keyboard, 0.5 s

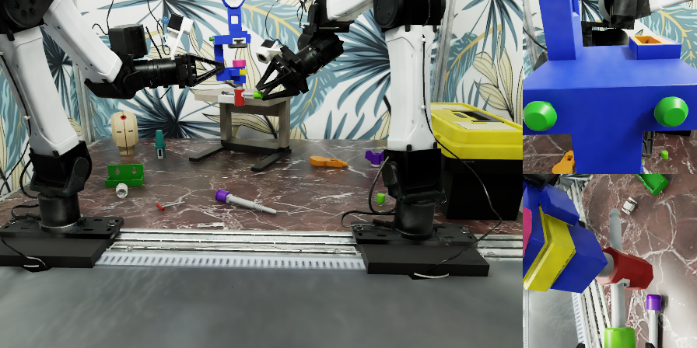R 6 124 925, -83 51 -24, 26 72 65, 32. L -94 75 932, 98 -8 18, 18 -1 -98, 26. Camera 354, 0 32 95, 100 0 0

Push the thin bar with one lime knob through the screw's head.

R> d15 r10 w7 i1 L> r1 x26
